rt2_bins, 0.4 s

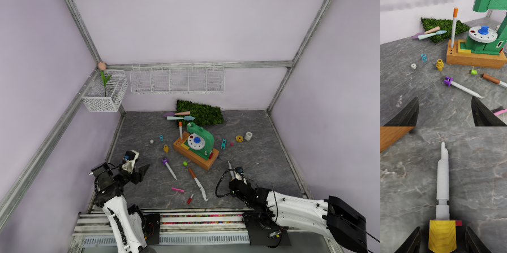R 180 -195 17, 65 6 -76, 8 -100 -1, 53. L 222 286 200, 78 -46 -42, -50 -86 1, 64. Camera -113 59 888, 63 -1 -78, -2 -100 0

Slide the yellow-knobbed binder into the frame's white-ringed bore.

0 128 128 128 127 128 127 225 128 128 128 128 128 128 75
